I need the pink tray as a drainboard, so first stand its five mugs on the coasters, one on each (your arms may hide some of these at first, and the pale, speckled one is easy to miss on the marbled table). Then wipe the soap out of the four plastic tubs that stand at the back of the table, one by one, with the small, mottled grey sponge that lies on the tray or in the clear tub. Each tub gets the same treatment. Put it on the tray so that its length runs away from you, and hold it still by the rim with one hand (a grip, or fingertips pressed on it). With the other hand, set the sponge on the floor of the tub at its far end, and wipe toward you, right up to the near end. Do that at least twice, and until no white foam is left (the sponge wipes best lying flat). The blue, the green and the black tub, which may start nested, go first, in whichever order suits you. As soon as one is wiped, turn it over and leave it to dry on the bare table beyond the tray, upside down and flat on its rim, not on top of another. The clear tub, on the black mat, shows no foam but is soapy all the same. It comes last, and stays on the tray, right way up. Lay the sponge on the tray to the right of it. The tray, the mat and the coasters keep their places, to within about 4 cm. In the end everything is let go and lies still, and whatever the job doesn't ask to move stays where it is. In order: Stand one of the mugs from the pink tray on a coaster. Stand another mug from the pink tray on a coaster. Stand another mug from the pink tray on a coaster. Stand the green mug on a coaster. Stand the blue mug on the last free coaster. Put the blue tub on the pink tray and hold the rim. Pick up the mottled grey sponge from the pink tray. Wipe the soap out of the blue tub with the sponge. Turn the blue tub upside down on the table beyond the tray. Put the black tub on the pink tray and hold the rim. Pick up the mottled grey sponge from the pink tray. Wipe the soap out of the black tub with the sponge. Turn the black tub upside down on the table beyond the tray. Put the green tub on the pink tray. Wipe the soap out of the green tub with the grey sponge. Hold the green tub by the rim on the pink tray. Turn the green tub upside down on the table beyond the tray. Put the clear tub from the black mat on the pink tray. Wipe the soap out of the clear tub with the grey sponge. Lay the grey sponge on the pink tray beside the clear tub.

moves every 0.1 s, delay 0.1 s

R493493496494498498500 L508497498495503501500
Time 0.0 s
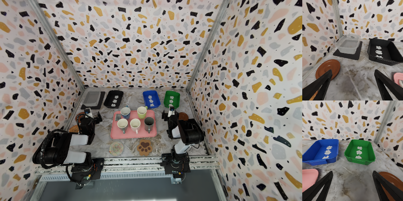C550 R553699390503522598600495498093 L392695374469523592595503531093

R487486492489495497500 L516494497490506502500
R474469485480491494500 L529486494482512504500
R467467478470488491500 L541481494476517505500
R463481469458486487500 L548486490467520506500
R465499460448486482500 L550499483460521508500
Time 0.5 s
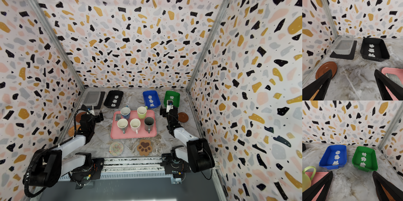C550 R543680389493526596599493509092 L401686373479531593598508519093

R466511454443485480500 L549510477455522509500
R467509449444485479500 L547512472455522510500
R471518448446485479460 L546513471456521510500
R475530446447486480460 L546512470458522510500
R481545445449487481461 L544513469459521509460
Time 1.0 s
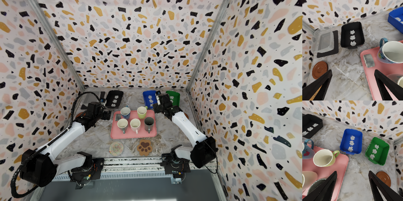C550 R524671381484572568592486536063 L422681371500568573597518484093

R480546447452487482480 L543512469460521509460
R484540454460489486490 L543514469461521509461
R489532462467491489500 L543516468462522508481
R498518471479496493500 L533516470467518507490
R502508479487498496500 L524513472472515506500
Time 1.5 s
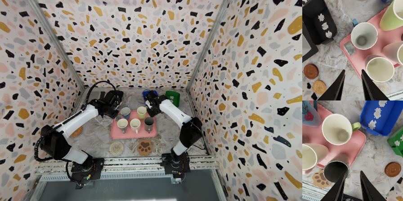C550 R514686369492597524582492556034 L442685366507593536586512451036

R505501485493499498500 L511507476481509504500
R504499489495499498500 L503501482489505503500
R504499490496500498500 L499498486493503502500
R503499491496500499500 L499497490496502501500
R503500493497500499500 L500496492497501500500
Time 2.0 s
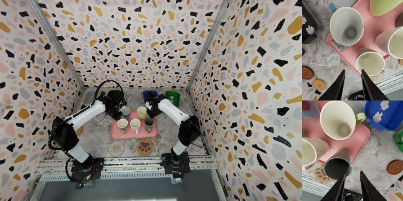C550 R515687367494598518582494557034 L447688361506598518581506441035

R502499495 L500496493
R501499497 L500496495
L500497497
L500498498
hold
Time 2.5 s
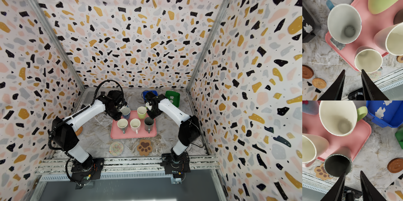C550 R516687365495599515582495557034 L447687360506599516580505441035

hold
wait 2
R500504500 L501506502
R499510500 L502512502
R499519500 L503523502
R500528499 L503534502
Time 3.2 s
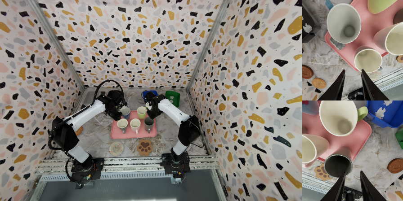C550 R515688365495599515582495558034 L447688360506599516580505440035

R500531500 L502539501
R499530503 L502538504
R497524505 L502533505
R497520505 L502529505
R498514504 L502521504
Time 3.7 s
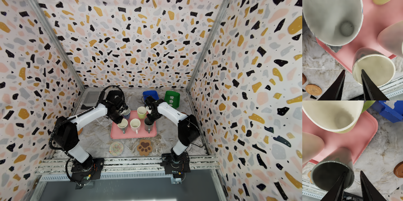C550 R516698364496599515581495558034 L447699359506599515580505440035

R499511503 L501515503
R500508501 L501512502
R501508500 L499512500
R501508499 L499512499
R502508499 L498512498
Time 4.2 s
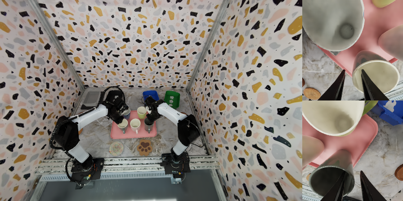C550 R515699365494598516582495558034 L448700360507598517580505440035

R501507499 L498511498
R501504500 L499506499
R500503501 L500502500
R500502500
R501502500
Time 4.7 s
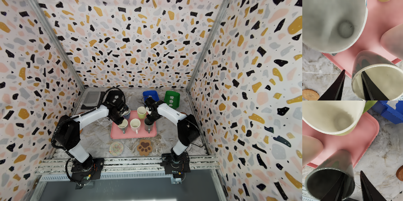C550 R515701365494598516582495557034 L448703360506599516580505440035

R501502500
R501502500
hold
hold
hold
hold
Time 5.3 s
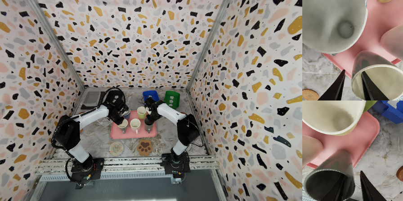C550 R515701365495599516582495557034 L448703360506599516580504440035

hold
R500500499499499500466 L499500500500501501465
R500500499500499500466 L499500500500501501465
R500500499500500500487 L500500500500501500487
R500500499500499499494 L500500499499500500495
R501500500500500500494 L500500499499500500495
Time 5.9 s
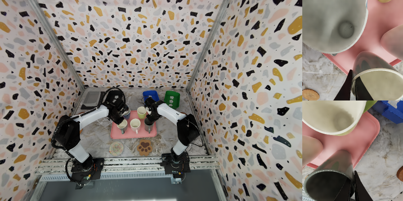C550 R515701365495599516582495557007 L448703360506599516580505440006

R501500500500500500494 L499500500499500500495
R500490500 L499491500
R500481499 L499482499
R500462499 L500464499
R500443500 L501445503
R501433499503500502494 L497437505503500498495
R506434494504500503494 L489440502503499498495
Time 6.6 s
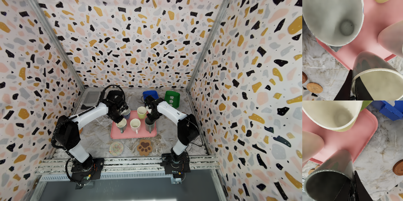C550 R516694364498599513582495557007 L448695360504599514580505440006

R520453473502500502494 L466458493501496499495
R532466454 L446468489500492500495
R525475440502499502494 L430475488502490499495
R512483434503499502494 L425482486503490498495
R486490435503500503494 L425489486503492498495
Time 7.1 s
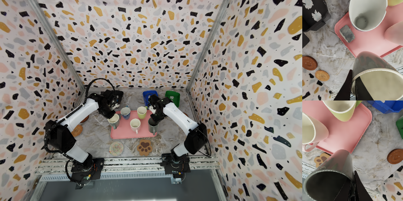C550 R523683351498599513581494558007 L431685359502599514586505449006

R468495437502503504494 L428491488503493498495
R462499447503506505494 L431492490504494498495
R464502454503510505494 L433492491504494497495
R476512472504512506494 L433492491505495497495
R483520488504512506494 L433491492505495498495
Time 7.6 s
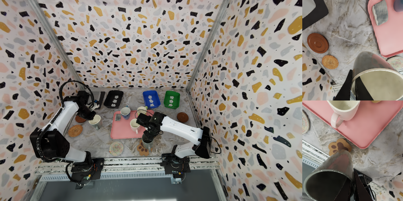C550 R512686324499599512575493566007 L398685354499599512594505467006

R489521502504511506494 L433492493505496498495
R489515507505508506494 L433493495505496499495
R486504508505505508494 L431493499505496499495
R486496508505504508494 L429491502507495500495
R488492507504503508494 L435493504508496500495
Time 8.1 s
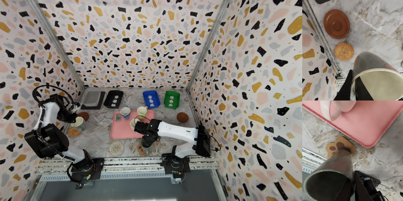C550 R511696322501599512580492560007 L368687348499599510598503482006

R490491506504502507494 L441497504508496501495
R492491506504502506494 L461508506507499501495
R492491505504502505494 L476516508507501501495
R493491505503502505494 L489516510507502501495
R494491504503501505494 L496517509506503500495
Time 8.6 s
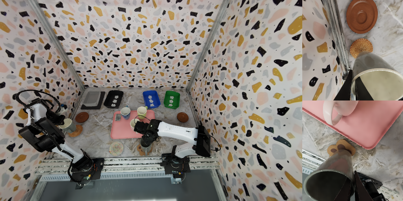C550 R510696323499599514581493558007 L348693346498599512599504490006

R494491503502500504494 L498508509506502500495
R495492502502500504494 L497500509506501500495
R496494502 L497495509506501501495
R497496501 L498494508506501500495
R498498501 L500494507505501500495
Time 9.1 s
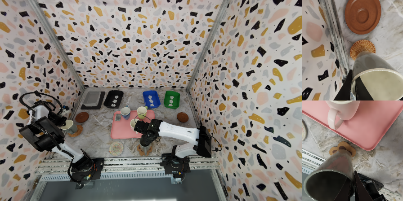C550 R509695323496599516582494557007 L348698347498599512599504488006

R498499500 L500494506505501499495
R499499500 L500494505504500500495
L500495504503500500495
L499495503
L499495502
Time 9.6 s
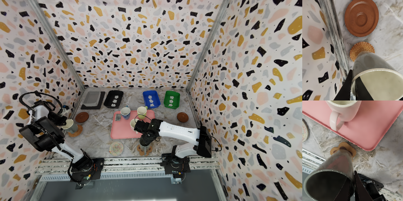C550 R508694323495599516582495557007 L348697348499599515599503487006

L498495501
L498496501
L498496501
R500504500 L498499501
R500507501 L497502501
R500513501 L497508501
R500519501 L497514500
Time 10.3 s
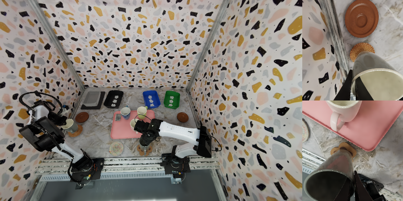C550 R508694324494598516582495558007 L348697349498599516599504487006

R502523500 L499518499
R504523500 L501521497
R503520500 L501518498
R502517500 L501516498
R502514500 L501513498
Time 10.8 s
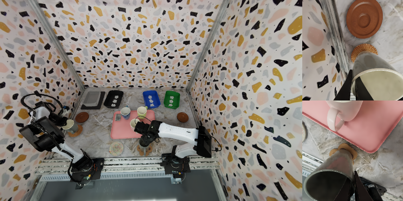C550 R508698324493598517582496558007 L347700349497598518599505488006

R503512500 L502513497
R504511499499500497494 L503512497498500498495
R504511499499500497494 L503512496498500498495
R505511499499500496494 L503512496498500498495
R505510499499500497494 L504511496498500498495
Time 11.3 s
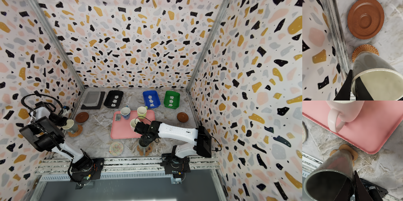C550 R507699324493598517582496558007 L347701350496598519599506488006

R503506499 L503509497498500498495
R502504499 L502506499
R502504499 L500504500
R502504499 L500504499
R502504499 L501504500
R502504499 L500503500
R502504500 L500503500
R503504500 L501503500
R502504499 L501503499
R502504499 L500503500
R502504499 L501503500
R502504499 L501503500499500499521
R502504499 L500503499499500499521
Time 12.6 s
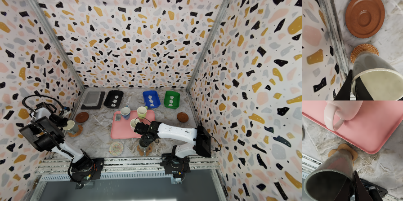C550 R508700324494598517582495558007 L347703349497598518599505488008

R502504499 L500502499499500499516
R502504499 L500497499
R502504499 L499494499
R502504499 L499494499
R502504499 L499485499
R502504500 L499475499
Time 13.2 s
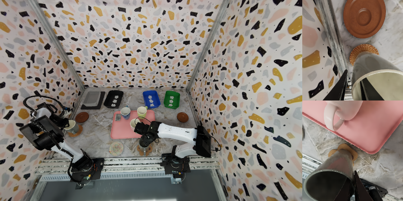C550 R508700324494598517582495558007 L348705349500599516599502488026

R502504500 L501456500
R502504499 L503442501501501502500
R502504499 L521439507500504502500
R502504499 L539443511499506500500
R502504499 L560452518497510499500
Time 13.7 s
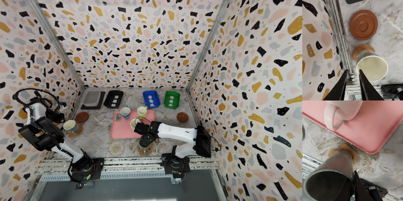C550 R508700324494598517582495558007 L348689352497598519599506486026

R502504499 L567457521496510498500
R502504499 L568462519497509499500
R502504499 L567464517497508500500
R502504499 L567473511497507500500
R502504499 L567478508497507501500
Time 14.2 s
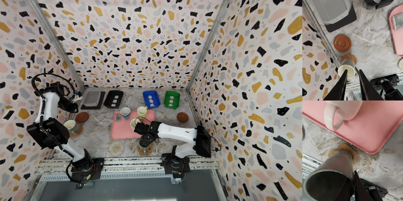C550 R508700324494598517582495558007 L375674365503598519594504466026

R502504499 L567489501497506502508
R502504499 L568495498498506502508
R502504500 L569501495500506503505
R502504500 L570508492500506503500
R502504499 L570513493501506503500
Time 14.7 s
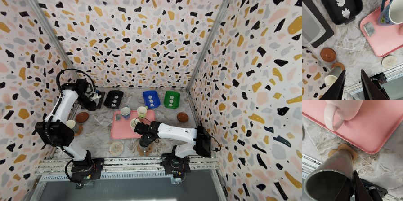C550 R508700324494598517582495558007 L407672367507599515586502449034

R502504499 L569515497502506502500
R502504499 L569515499503506502500
R502504499 L569515501504506502500
R502504499 L571519502503506502500
R502504499 L572524503502506503500
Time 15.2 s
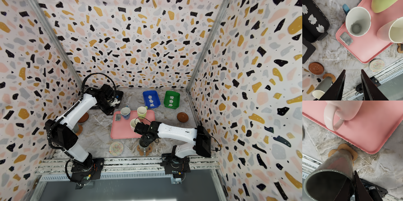C550 R508700324494598517582495558007 L439677363509599513575502434034

R502504499 L573523505502506502500
R502504499 L574518507504506501500
R502504499 L563511509506504500500
R502504499 L550508509505502500500
R502504499 L527504509505499501500
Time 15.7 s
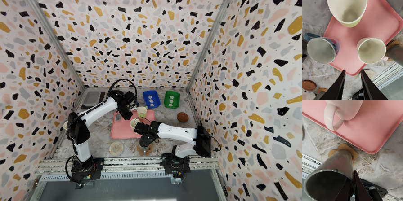C550 R508700324494598517582495558007 L468686360510599510564501424034

R502504500 L511500509504498501500
R502504500 L501499508504497502500
R502504499 L500498508504498502500
R502504499 L500498508504498502500
R502504499 L500498507503498502500
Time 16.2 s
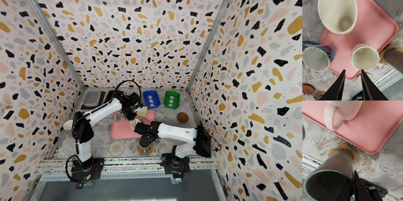C550 R508700324494598517582495558007 L473687361510599511564502423034

R502504499 L500499506503498501500
R502504499 L499501504
R502504499 L499502501
R502504499 L500502500
R502504499 L500502500
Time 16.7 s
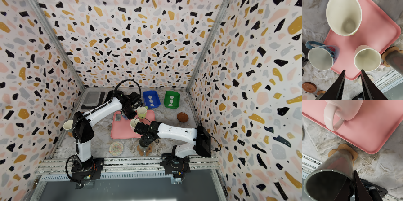C550 R508700324494598517582495558007 L473687363509599514566505425034

R502504499 L500502499
R502504499 L500502499
R502504499 L500502499
R502504499 L499502499
R502504499 L499502499
R502504499 L500502498
R502504499 L499502498
R502504499 L499502499
R502504499
R502504499
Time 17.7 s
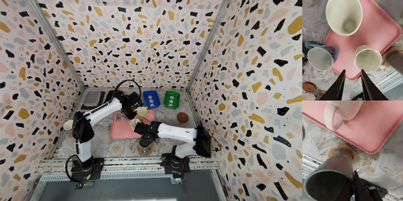C550 R508700324494598517582495558007 L473687362509599514566505425034

R502504499
R502504499 L501504500
R502504499 L501509500
R502504499 L501518500
R502504499 L502523501
R502504500 L503525502
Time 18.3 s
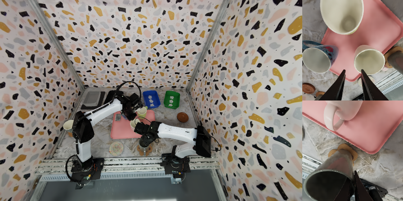C550 R508700324494598517582495558007 L472692362508599513566505425034

R502504500 L504523504
R502504499 L505521505
R502504499 L505520505
R502504499 L505516505
R502504499 L504513504
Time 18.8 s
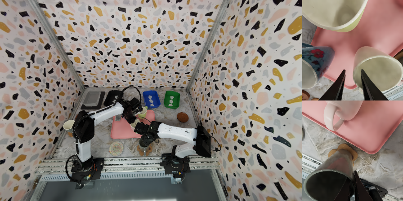C550 R508700324494598517582495558007 L472702362508599513566505425034

R502504499 L504507504
R502504499 L503502503
R502504499 L502500502
R502504499
R502504499
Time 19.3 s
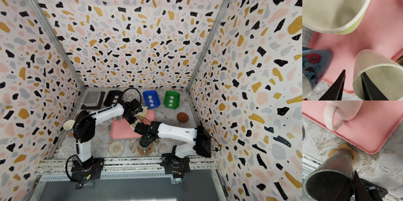C550 R508700324494598517582495558007 L473704363509599514566505425034

R502504499
R502504499
R502504499
R502504499 L500500500499500500466
R502504499 L500500500499500500466
R502504499 L499500501500500501487
R502504499 L498501499500500501495
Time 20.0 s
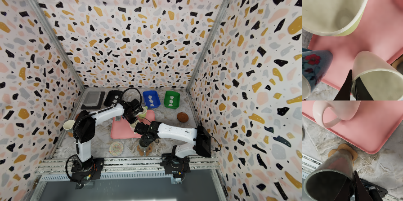C550 R508700324494598517582495558007 L474704362510598514565504424006

R502504499 L499501500500500501495
R502504499 L498501500499500501495
R502504499 L498491500
R502504499 L499482499
R502504499 L499463499
R502504499 L498444499
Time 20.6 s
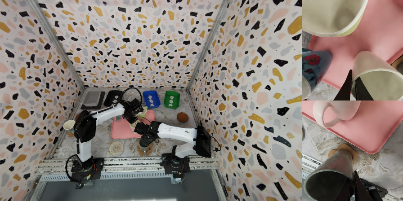C550 R508700324494598517582495558007 L474704362508599513565504424006

R502504499 L495432493
R502504499 L495426489504501494495
R502504499 L482440471504501493495
R502504499 L468449454504501493495
R502504499 L457457440505501492495
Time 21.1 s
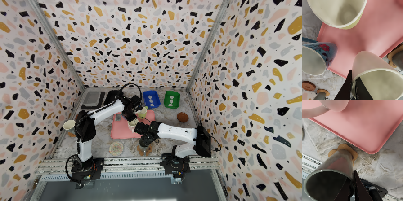C550 R508700324494598517582495558007 L469694359502600510565506424006

R502504499 L453464436506500492495
R502504500499500498520 L454473438506500492495
R502504499499500498520 L458480441506500492495
R503494499499500498515 L464487447506500491495
R505483498499500497500 L468493452505500492495
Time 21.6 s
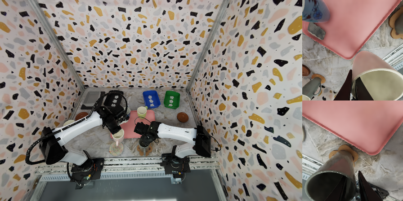C550 R507701324493598517582496558025 L447690333502599510565507424006

R504464499499500497500 L480504467504499492495
R502447499 L491515481504499493495
R492440505498500498500 L502517494504499493495
R486442509497499496500 L510514503505499491495
R478450516495500494500 L515500509507499489495
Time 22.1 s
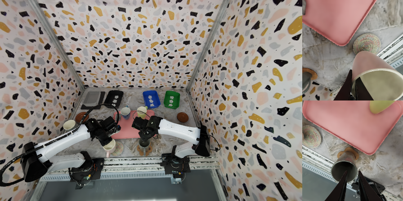C550 R501684326488597519582499557025 L435698319499600508565507424006

R473456521494499494500 L517491510508499489495
R477468528494499495500 L515487509507500489495
R482478533494498496500 L513487506506500490495
R492496541494498496508 L511487504505500491495
R496508548494497497508 L510487504504500492495
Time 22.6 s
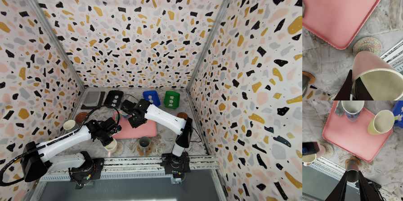C550 R486670341488598518583500555027 L437700321502599511565507425006

R499522555494496498505 L509489503503500493495
R497527560494495500500 L509491503502500494495
R493528564496495503500 L508493503501500495495
R490527566497494505500 L507494503501500496495
R490521555498494505500 L506494503502500497495
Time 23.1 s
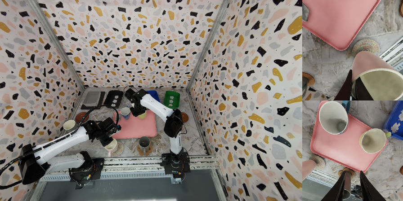C550 R486682366492599512585500553033 L438699321506599513565506424006

R491515543499494505500 L505495503
R493505522499494504500 L503496503
R494497508499495504500 L502498502
R496493500499496503500
R498493499498498502500
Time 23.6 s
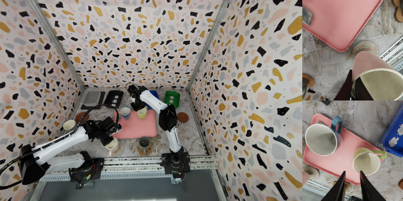C550 R484689380489599511583503556033 L439697321508599514566505425006

R499494499498498502500
R499494498498498502500
R501498497
R503500497
R503500498
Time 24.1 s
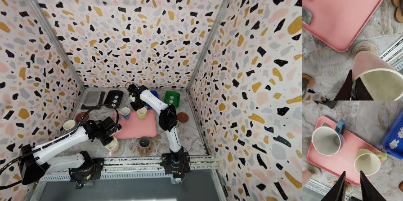C550 R483687380486598511581505558033 L439697321508599514566505425006

R502501499
R501502499
hold
hold
hold
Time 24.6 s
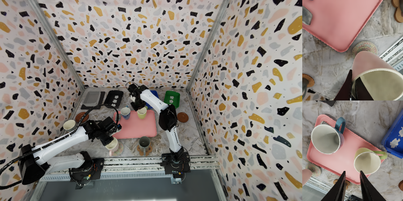C550 R483687380486599509581506558033 L439697321508599514566505425006

hold
R500506501 L500503500
R500513502 L500507500
R501524503 L500513500
R500532504 L500519499
R499532506 L498523497
R496529507503500502500 L496523496498500502495
R495523507504500503500 L495519497
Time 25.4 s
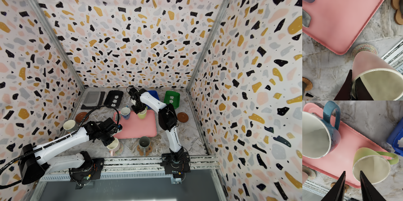C550 R485697379489599506582505558033 L441700322510598516565505425006

R495518506504500503500 L496516498
R496510506503500502500 L496513498
R496503505503500502500 L496512497
R497501504503500502500 L495511497498500502495
R498501503 L495511497497500503495
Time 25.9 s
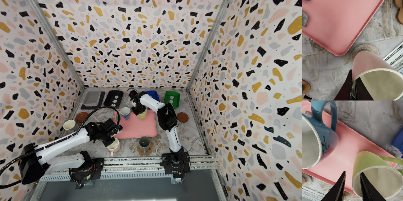C550 R484703380488599508582505558033 L441702322511598516565505425006

R499501502 L494511496497500503495
L494511496497500503495
L495510496497500503495
L496508496498500502495
R500498501 L496508496498500502495
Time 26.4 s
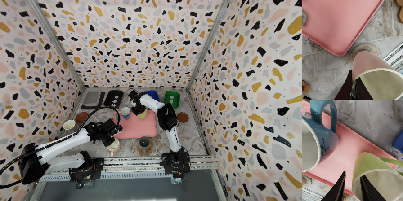C550 R483704380487599509581506558033 L441703322511598516565505425006

R500497501 L496507496498500502495
R500497501 L496507497498500502495
R500496500 L496507496498500502495
R500496500 L497507496498500502495
R500496500 L496507496498500502495
R500497500 L496507497498500502495
R500497500 L496507497498500502495
R500497500 L496506496498500502495
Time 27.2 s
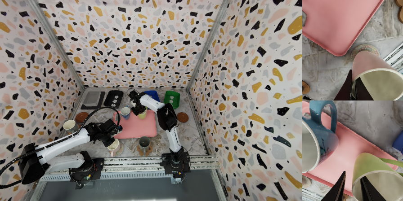C550 R483704381487599509581506558033 L441703322511598516565505425006

R500497500 L496506496498500502495
R500497500 L496505497498500503495
R500498500 L496505497498500503495
L496505497498500503495
L495505497498500503495
